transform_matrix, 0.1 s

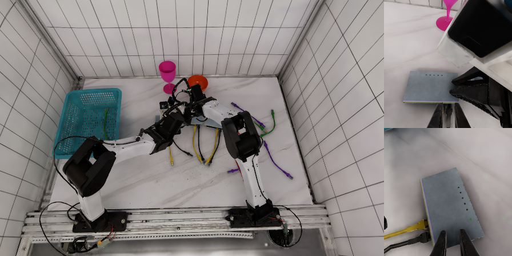R 452 18 39, 10 72 -68, 97 -23 -10, 15. L 409 39 93, 80 -1 -60, 6 -99 10, 11. Camera -81 -39 915, 48 -2 -88, -3 -100 1
right matrix: 0.228 0.968 0.104 0.452 0.653 -0.231 0.721 0.018 0.722 -0.097 -0.685 0.039; gripper: 0.015
left matrix: 0.597 0.061 0.800 0.409 0.119 -0.993 -0.013 0.039 0.793 0.103 -0.600 0.093; gripper: 0.011

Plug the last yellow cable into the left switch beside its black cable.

right matrix: 0.177 0.975 0.137 0.458 0.627 -0.219 0.748 0.023 0.759 -0.047 -0.650 0.069; gripper: 0.016
left matrix: 0.615 0.045 0.787 0.400 0.112 -0.993 -0.031 0.039 0.780 0.107 -0.616 0.096
